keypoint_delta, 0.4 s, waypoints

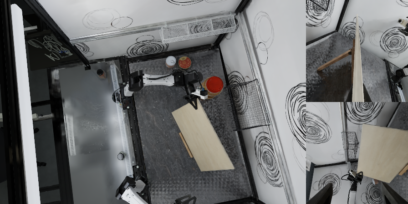R 197 1130 -314, 73 21 65, -17 98 -13, 70. L 264 1250 168, 34 21 -92, -79 -47 -40, 8. Camera 1537, 0 99 16, 100 0 0

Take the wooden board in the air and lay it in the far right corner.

R500500500500500500500500500 L497481499502497501490490494
